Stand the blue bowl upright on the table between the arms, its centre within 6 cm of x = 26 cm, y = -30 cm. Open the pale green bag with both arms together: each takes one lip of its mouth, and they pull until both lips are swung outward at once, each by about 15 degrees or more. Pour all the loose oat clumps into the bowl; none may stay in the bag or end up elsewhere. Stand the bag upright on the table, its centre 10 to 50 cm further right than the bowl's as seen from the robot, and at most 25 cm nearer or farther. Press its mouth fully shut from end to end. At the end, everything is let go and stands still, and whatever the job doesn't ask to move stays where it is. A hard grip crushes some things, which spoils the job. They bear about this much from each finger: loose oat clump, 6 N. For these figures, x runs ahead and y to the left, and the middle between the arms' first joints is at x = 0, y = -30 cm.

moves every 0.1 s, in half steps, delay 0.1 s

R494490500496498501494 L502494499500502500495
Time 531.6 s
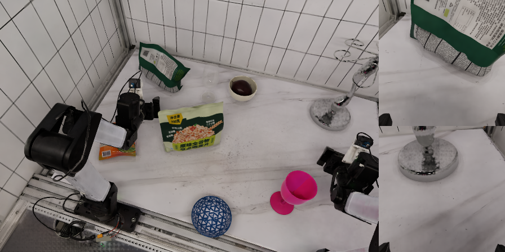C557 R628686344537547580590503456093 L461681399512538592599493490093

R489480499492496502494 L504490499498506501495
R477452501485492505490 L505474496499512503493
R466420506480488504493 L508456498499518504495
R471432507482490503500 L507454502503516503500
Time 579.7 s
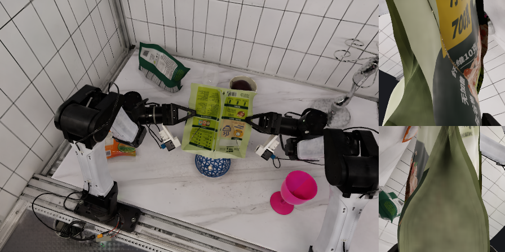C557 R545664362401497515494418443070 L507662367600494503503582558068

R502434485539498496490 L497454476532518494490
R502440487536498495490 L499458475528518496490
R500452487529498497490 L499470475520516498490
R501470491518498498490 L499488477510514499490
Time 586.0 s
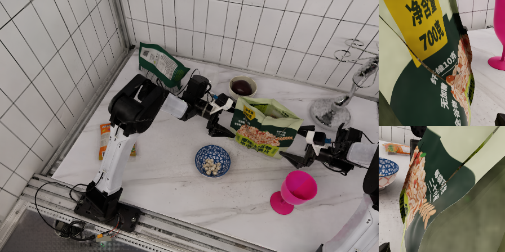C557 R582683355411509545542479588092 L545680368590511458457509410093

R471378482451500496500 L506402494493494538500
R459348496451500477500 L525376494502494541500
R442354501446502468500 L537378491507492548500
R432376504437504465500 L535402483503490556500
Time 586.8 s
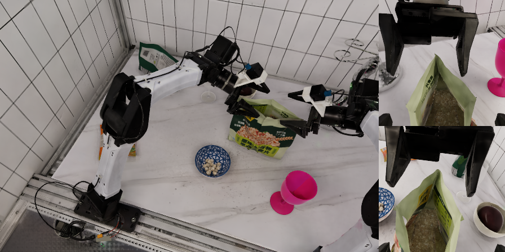C557 R573649362415533542539483591092 L556647365586532460455509411093

R493518456459506502500 L477540507489492524500
R493514456463504503500 L480532508491492519500
R491510459468504504500 L484526509493494517500
R491504465474502504500 L488520508493496513500
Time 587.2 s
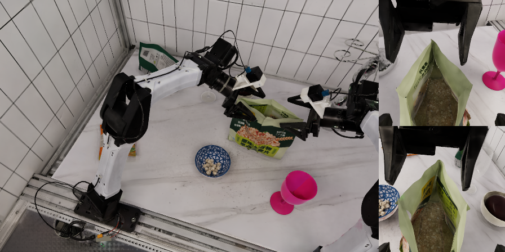C557 R573652361417537541541492591092 L554651364584538461457502410093

R491502469480500504500 L492512502494498508500
R492504475483500505500 L497508499
R493506483487500504500 L499502498
R494506487491500505500
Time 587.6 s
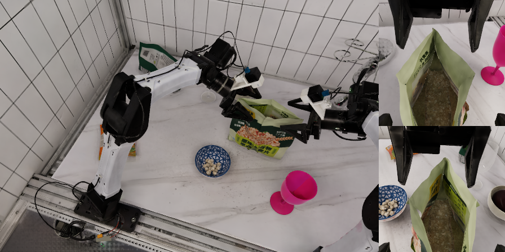C557 R573652358417540540542498591092 L553653365583541461459498409093

R498504492495500504500
R499500496
L502496499
L502496499
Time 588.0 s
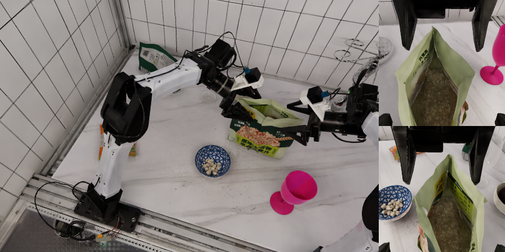C557 R572653356417540538542502591092 L553653365583541461459497409093

L502496499
R499496503 L502496499
L502496499
L502496499
L502496499
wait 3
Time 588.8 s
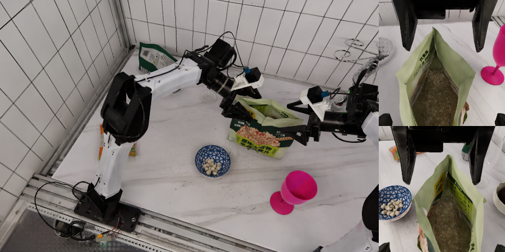C557 R572653357417540538543502590092 L553653365583541461459498409093

hold
hold
hold
hold
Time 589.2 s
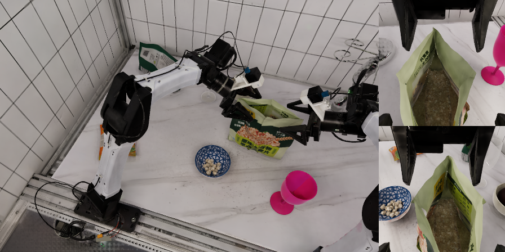C557 R572652357417540538542501591092 L553653365583541462459498409093

R501500504500498500489 L501500504500500500489
R503502510500496500489 L500500508500498500489
R503504516499496498488 L502502512500496500488
R505506522499496498494 L500508515498496501493
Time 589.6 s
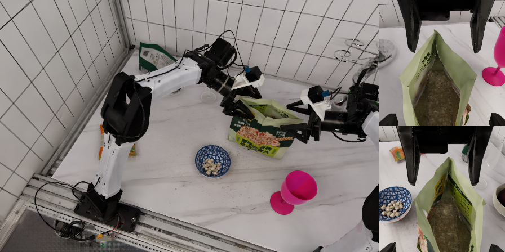C557 R572651357417539538542500591080 L553652366583540462459499409081

R503516516496496499460 L500510513498496501460
R504522511494498502460 L497510511498496501460
R502520506494498502460 L497508509499498503460
R502518506494498502462 L496506508499498503462
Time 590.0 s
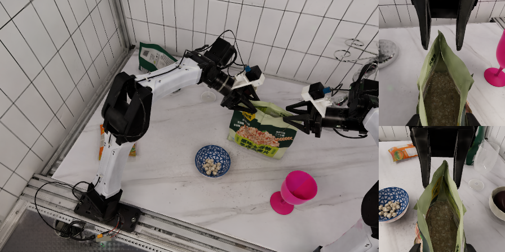C557 R573650358416539538541499591033 L554653367584540462459499409034

R502518506494498500473 L496506508499498503473
R501520504492498500495 L497504509501496502493
R501518502492500500500 L498504513503494501493
R500518500492500500500 L498504513503496501493
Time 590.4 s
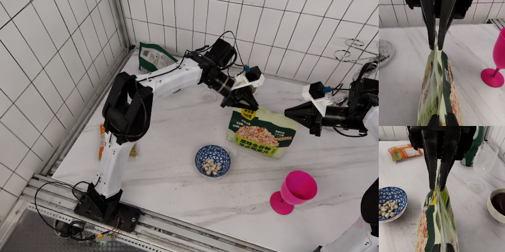C557 R573650359416539538540497592005 L554653366583539461458497409008

R502518499494500500500 L497504511
R502516499494500500540 L497502511503496501538
R502514499494502500540 L499500511504496501538
R502512499495502497527 L497498505503498501526
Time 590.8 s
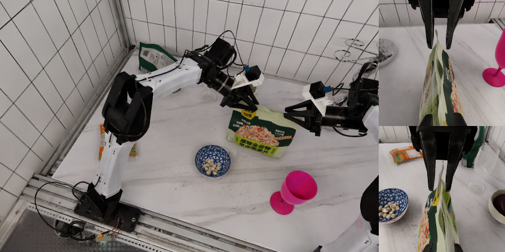C557 R573651359415538537540500592031 L553653368584540463460498408032

R502500499 L501494491
R504486499 L501486483496504501500
R508478498 L498476482496506501500
R515458495503502495500 L489462485494506502500
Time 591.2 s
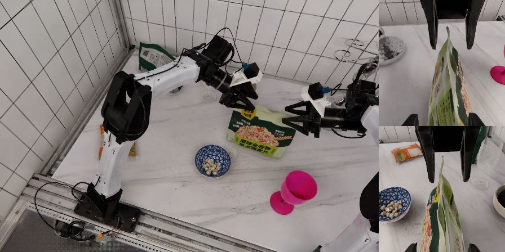C557 R573652359415539535540504592045 L553652370585541466462501407045

R524438495506502494500 L481448487494504502500
R533428492508506493500 L469444489493500504500
R539430484506510492500 L462444487491496505500
R540436479501516491500 L458440486494492506500
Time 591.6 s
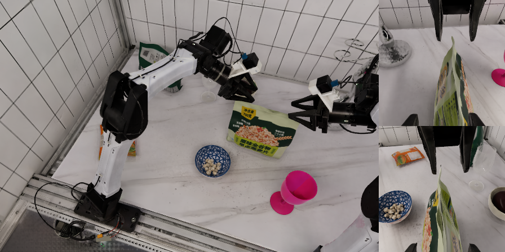C557 R576645359416539537542504591045 L551646373586541468465501406045

R539432477503520489500 L455428484495486506500
R531432478505518488500 L462424480499488503500
R523432480509514489500 L470432478499490503500
R512444486512510490500 L481458472
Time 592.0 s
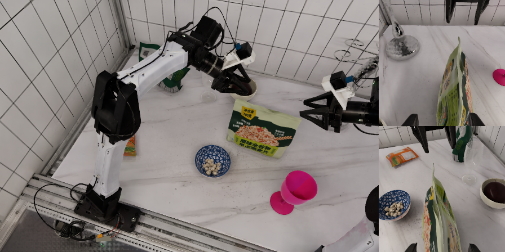C557 R582640357420542542549507587045 L545639376587543476473501404045

R507460489510506491500 L489480472493500504500
R504466492510504491500 L494486473494504502500
R502468493510502493500 L494484473494504502500
R503468495512502492500 L496484472496504499500
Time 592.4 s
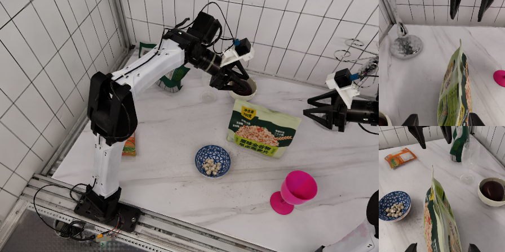C557 R583638356421543544551508585045 L544637376587544478475500403045

R503468495512502492500 L496484472496504499500
R503468495512502492500 L496482474497506499500
R504474499510502493500 L497486476
R503486501507500496500 L498492482
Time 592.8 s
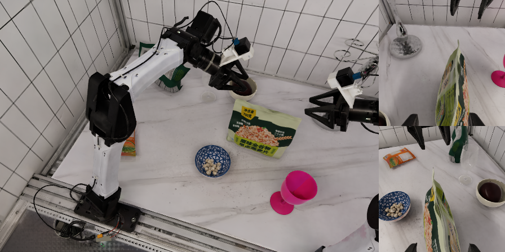C557 R583635355422543546552504585045 L543636375587544478476499403045

R503500503 L501496489
R503508503 L502498493
R501508502 L503496495
R501508502 L503498495
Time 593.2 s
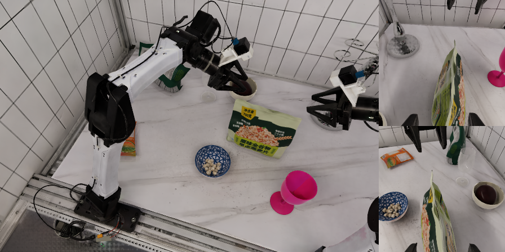C557 R583633355423543547553501585045 L542635374587544476475498403045

R501506502 L503498497
R501508502
R501508502
R501506502
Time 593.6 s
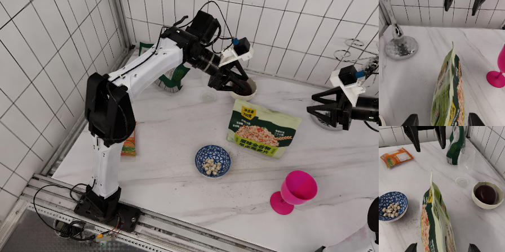C557 R583633355423543547552501585045 L543635373587544476474498404045

R501506502
R501506502
R500504500
hold
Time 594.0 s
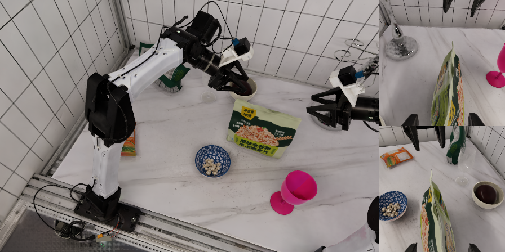C557 R583634355423543547552501585045 L543635373587544475474498404045

hold
hold
hold
hold
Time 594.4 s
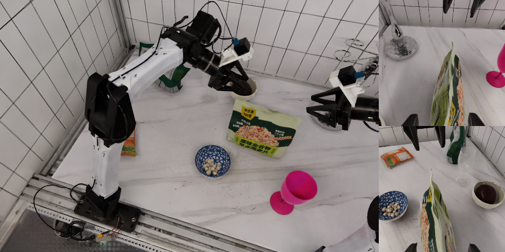C557 R583634355423543547552501585045 L543635373587544475474498404045

hold
hold
hold
hold
